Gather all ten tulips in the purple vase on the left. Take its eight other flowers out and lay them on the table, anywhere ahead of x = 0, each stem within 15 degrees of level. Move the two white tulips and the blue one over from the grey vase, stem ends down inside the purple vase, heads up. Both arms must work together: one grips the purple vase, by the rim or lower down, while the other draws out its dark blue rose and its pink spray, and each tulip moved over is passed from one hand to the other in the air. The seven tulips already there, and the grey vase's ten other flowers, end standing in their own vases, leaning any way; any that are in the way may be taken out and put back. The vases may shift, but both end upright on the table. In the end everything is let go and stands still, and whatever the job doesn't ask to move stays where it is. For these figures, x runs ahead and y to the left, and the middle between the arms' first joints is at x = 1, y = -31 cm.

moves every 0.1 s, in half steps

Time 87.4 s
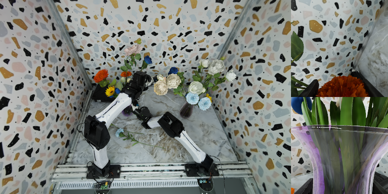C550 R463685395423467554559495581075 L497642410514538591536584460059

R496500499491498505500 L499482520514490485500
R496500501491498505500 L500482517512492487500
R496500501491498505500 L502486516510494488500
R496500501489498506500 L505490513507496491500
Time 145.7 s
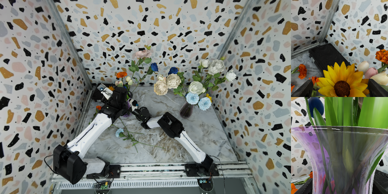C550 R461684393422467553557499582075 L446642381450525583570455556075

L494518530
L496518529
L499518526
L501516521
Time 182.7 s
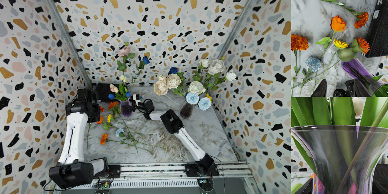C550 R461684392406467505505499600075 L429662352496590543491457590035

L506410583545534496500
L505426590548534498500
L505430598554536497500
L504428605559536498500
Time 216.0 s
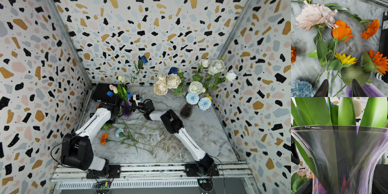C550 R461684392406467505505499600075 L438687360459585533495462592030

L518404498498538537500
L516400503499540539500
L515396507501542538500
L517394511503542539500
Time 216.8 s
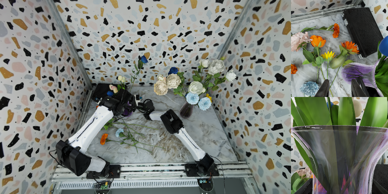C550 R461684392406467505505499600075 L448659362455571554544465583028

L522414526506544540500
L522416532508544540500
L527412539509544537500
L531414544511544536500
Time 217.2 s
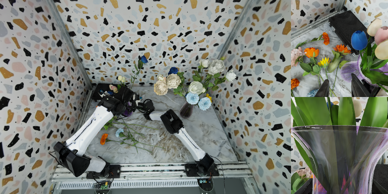C550 R461684392406467505505499600075 L452650365457563564567474570029

L535414545513546536500
L538418548513546536500
L538418548514546533500
L542418551516546533500
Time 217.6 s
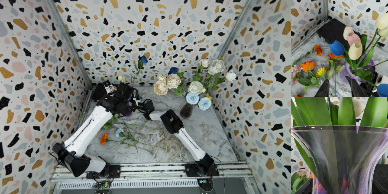C550 R461684392406467505505499600075 L456642370463556574584486552028

L547422553515546531500
L554430557515548529500
L562436561515550529500
L569448567515550529500
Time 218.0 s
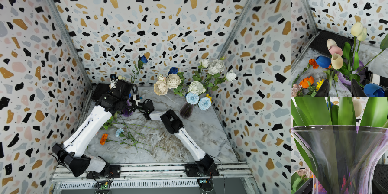C550 R461684392406467505505499600075 L461635375473549583595499532028

L573458574515550529500
L577466579514550527500
L580470580514552527500
L577470579516552526500
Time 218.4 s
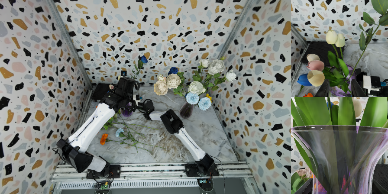C550 R461684392406467505505499600075 L470635384486546587599513509028

L574466575517548524500
L560462559518538515500
L554458555517534513500
L548458551517530511500
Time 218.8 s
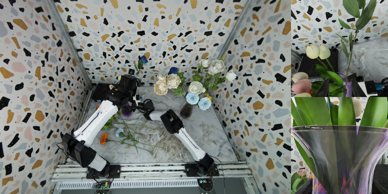C550 R461684392406467505505499600075 L477636390497545589597524491028

L545460550518528508500
L542466546515524507500
L534468537515518505500
L530466536516516503500
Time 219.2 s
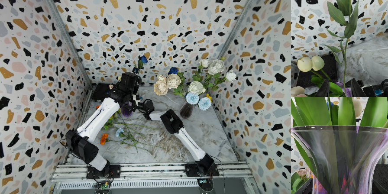C550 R461684392406467505505499600075 L481635394504544590594530481028

L527466533515514501500
L527466535515514501500
L530466536515514501500
L530468536515514501500
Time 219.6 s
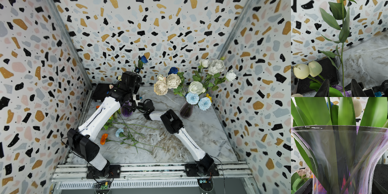C550 R461684392406467505505499600075 L483635396507544590591533476028

L525468534515512499500
L521466529514510497500
L516464526513506495500
L514464522514504493500
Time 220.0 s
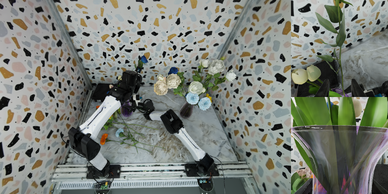C550 R461684392406467505505499600075 L484635397509544590590535474028

L514468522512504493500
L514472521512504493500
L512472521512504493500
L511476519511502494500
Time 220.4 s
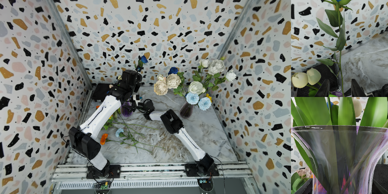C550 R461684392406467505505499600075 L485633398511542590590534474028

L507480514509502497500
L505486507506500498500
L503492501
hold
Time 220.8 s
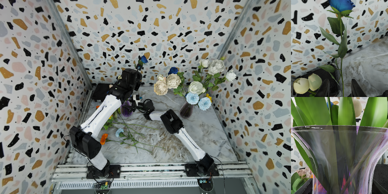C550 R461684392406467505505499600075 L486631400512538592590534474028

hold
L500506500
L502506499
L502506499
L501504497
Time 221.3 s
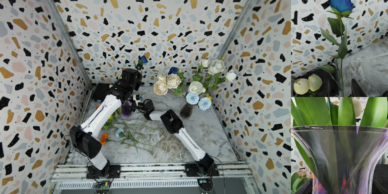C550 R461684392406467505505499600075 L486631400512538592590534474028

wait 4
L502510518
L505520537499500498500
L511528560
L510530569
L508514557
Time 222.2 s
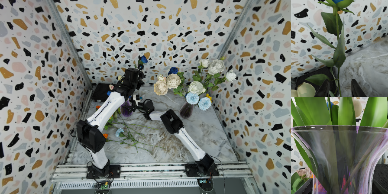C550 R461684392406467505505499600075 L487638408511541590590534474028

L506502547504500494500
L504492541506500494500
L502490540509500495500
L501498538505500496500
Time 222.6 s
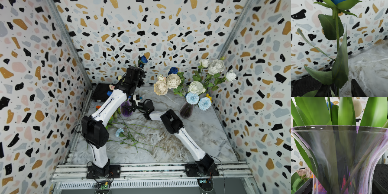C550 R461684392406467505505499600075 L488639414511540591591533475028

L501500525
L502496523
L499496520
L499496522
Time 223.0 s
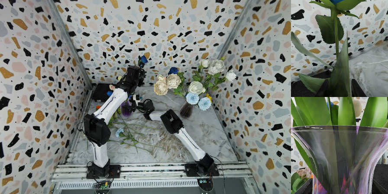C550 R461684392406467505505499600075 L489640416511540591591533474028

L498500524
L499502526
L499500522
L497498516
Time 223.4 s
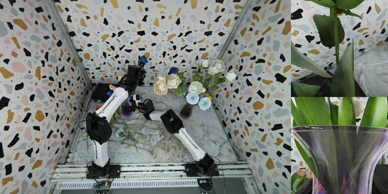C550 R461684392406467505505499600075 L489641419511540591591532474028

L498494511
L497492510
L497492510
L496494508
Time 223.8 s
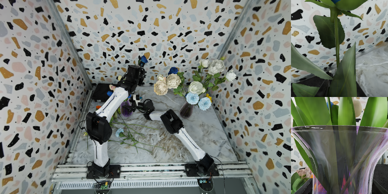C550 R461684392406467505505499600075 L489641419511540591591532474028

L496496508
L498498505
hold
hold
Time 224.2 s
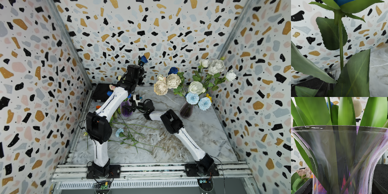C550 R461684392406467505505499600075 L489640420512539591591532475028

hold
L500500500500500500495
L500502500500500500495
L500500500500500500490
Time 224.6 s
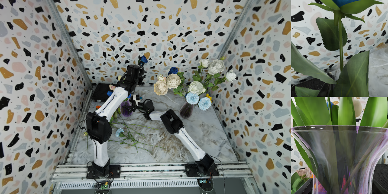C550 R461684392406467505505499600075 L489640420512539592591532475022

L500502500500500500490
L500502500500500500490
L501502502500500500492
L500504500500500500494
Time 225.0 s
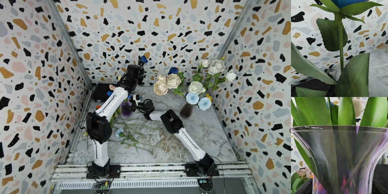C550 R461684392406467505505499600075 L489640420512538592591532475007

L500504500500500500495
L502504499500500500495
L502504499
L504504499
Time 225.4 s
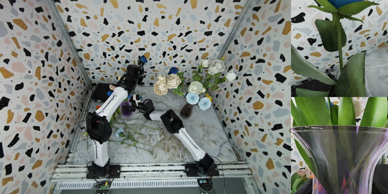C550 R461684392406467505505499600075 L489640421511538592591534475004

L504504499
L504504499499500496505
L504504499
L504504499
L504504499
L504504499
L504504499
L502504499
L499478492507500495500
L496452482514498493500
L498412471523496494500
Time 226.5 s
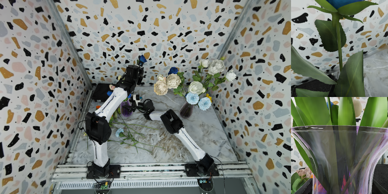C550 R461684392406467505506499600075 L488639420510536593591533477004

L502372463530496494500
L513338459532494495500
L514342461532498495500
L511360466530500496500
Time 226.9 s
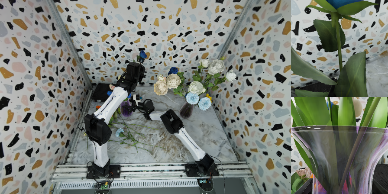C550 R461684392406467505506499600075 L489629418508530595592534481004

L513370470525498498500
L518350462527494499500
L517360464525496499500
L519368457523494500500
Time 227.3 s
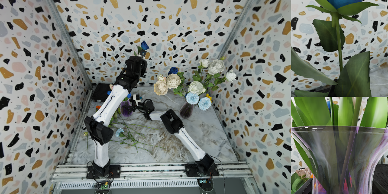C550 R461684392406467505506499600075 L492612415508520598593533486004

L518384449522490503500
L523374434527488503500
L523350411534488500500
L507370425531490497500
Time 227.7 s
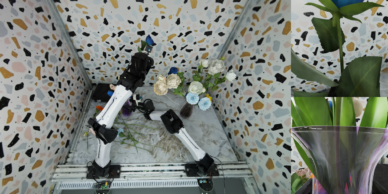C550 R461684393406467506506500600075 L498599407504512599593537492004

L501378425530490496500
L498392422528492494500
L500370398533498492500
L492380414531500491500
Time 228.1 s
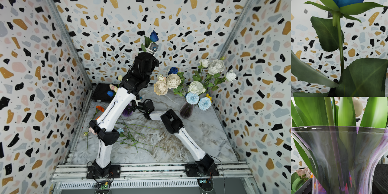C550 R461684392406468505506499600075 L502592399503506600591540495004

L478358397534502483500
L468374418530500483500
L474366405534502482500
L475358390536504481500
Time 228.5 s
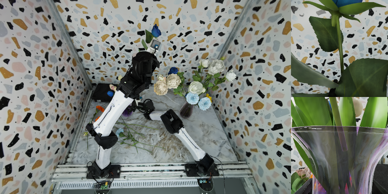C550 R461684392406468505506499600075 L504581390505497600592538496004

L475380407531502485500
L470374398533502484500
L464374394533500486500
L461370380535500490500
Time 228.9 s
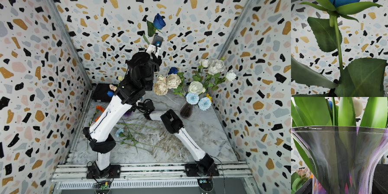C550 R461685392406468505506499600075 L508568377512483598596528493004

L457398405526496497500
L448402408525492499500
L452408409523490500500
L451438445516490490500
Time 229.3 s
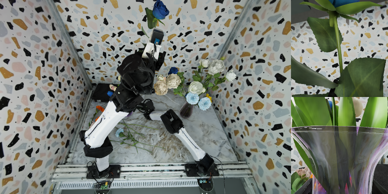C550 R461685392405468505506499600075 L508555364515470594597522491004

L444464480508492476500
L427504526495486468500
L423528545486486462500
L438520529488488472500
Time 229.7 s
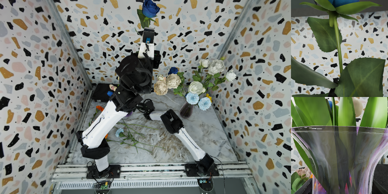C550 R461685392405468505506499600075 L504557368508470595600504493004

L431528510485488476500
L421536492481486477500
L416542490479484482500
L407542484477480483500
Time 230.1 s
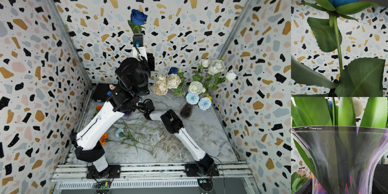C550 R461685392405468505506499600075 L498564370502478598599489496004

L406550481476478485500
L410560481471478489500
L410566481469478492500
L410570479468478493500
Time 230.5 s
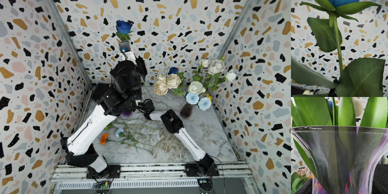C550 R461685392405468505506499600075 L488573368494490599597476503004

L417568481469480496500
L416570479469480496500
L413574478467480497500
L420568478470482498500
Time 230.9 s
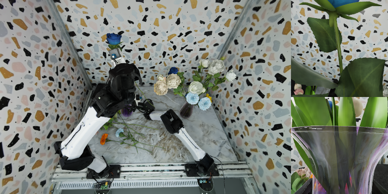C550 R461685392405468505506499600075 L480582367488504599594467512004

L418570474470482498500
L419574470467482497500
L421574469468484499500
L424578466468484499500
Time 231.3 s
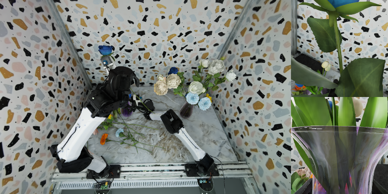C550 R461685392405468505506499600075 L472593366482519597589461524004

L429582462470484498500
L433586460469482496500
L436586459469482496500
L438586458471480496500
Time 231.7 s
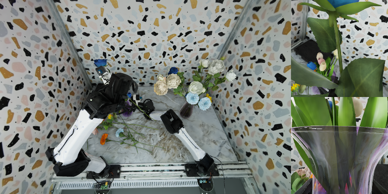C550 R461685392405468505506499600075 L465607363478534591583457536003

L440588456471480497500
L447560459477486502500
L447556459479486501500
L445558460479486501500
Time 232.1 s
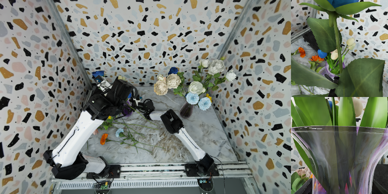C550 R461685392405468505506499600075 L461619360474546585576455547003

L442574457475484501500
L450552463480488503500
L452552462480488503500
L452556460477488502500
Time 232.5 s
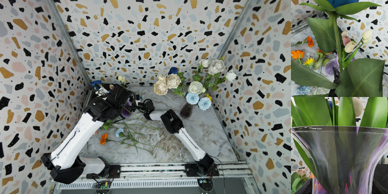C550 R461685392405468505506499600075 L457630357472555578568454557003

L446570456473486501500
L452550462478490504500
L454552461478490504500
L454556461477490502500
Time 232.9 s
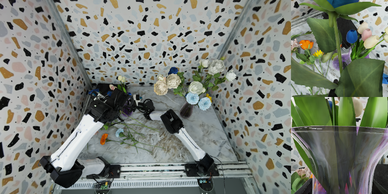C550 R461685392405468505506499600075 L453642354470565570560456567003

L450570456474488499500
L459548462480494503500
L462546459479494501500
L463548456478492499500
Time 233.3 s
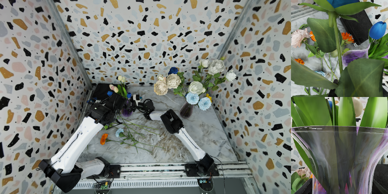C550 R461685392405468505506499600075 L449653350469574560552460576003

L457558452476490498500
L459562445473488495500
L461562440470488494500
L466552442473490495500
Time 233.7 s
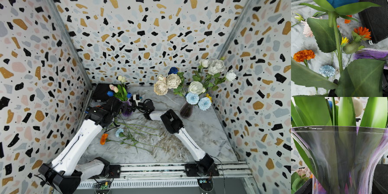C550 R461685392405468505506499600075 L445664344471583548539465585003

L468554435471490496500
L466556429468490494500
L466550429469490496500
L465552427466490495500
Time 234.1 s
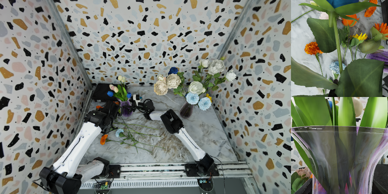C550 R461685392405468505506499600075 L442674337474590535527472592003

L469554424466490495500
L469552426466492495500
L471552425468492493500
L471552425467492491500
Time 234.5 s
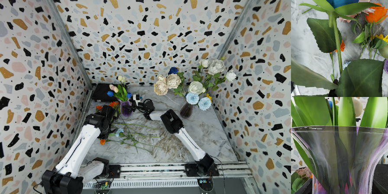C550 R461685392405468505506499600075 L439685330479596521513482597003

L472548429469496492500
L476552434470498494500
L480556437472500493500
L481554441472502493500
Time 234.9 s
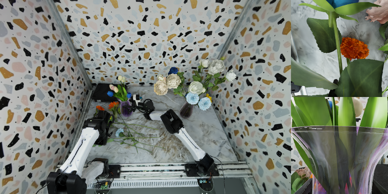C550 R461685392405468505506499600075 L436696322485599507501493600003

L484548455480508497500
L489540468487514498500
L491534474490516501500
L490526478491516503500
